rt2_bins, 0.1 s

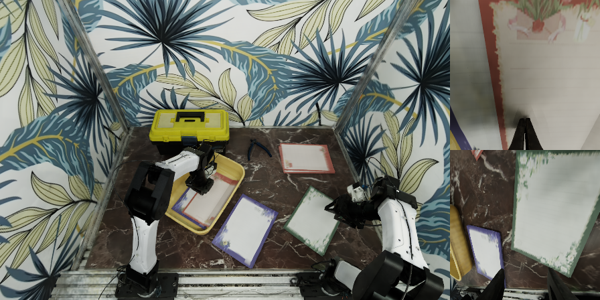R 201 -332 138, 32 37 -87, -46 -75 -48, 46. L 342 142 20, -5 -7 -100, -50 -86 8, 0. Camera -112 55 883, 62 -1 -78, -1 -100 1

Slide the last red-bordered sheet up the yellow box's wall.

0 132 147 129 129 128 129 117 127 126 128 127 129 128 255
